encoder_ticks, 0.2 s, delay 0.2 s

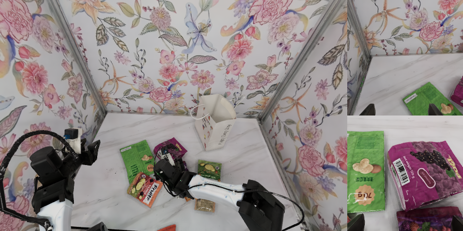R joints 60 108 71 -9 31 24, 317 72 103, 74 26 -63, 38 -93 6, 94. L joints 31 50 49 -20 35 12, 298 375 299, 96 -8 -28, -9 -100 1, 58. Camera -44 23 834, 69 3 -72, 5 -100 0
2729,3282,2855,1947,2398,2315,94,2403,2617,2609,1821,2441,2182,58

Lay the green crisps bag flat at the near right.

2776,3393,3037,1824,2388,2351,94,2403,2617,2609,1821,2441,2182,57
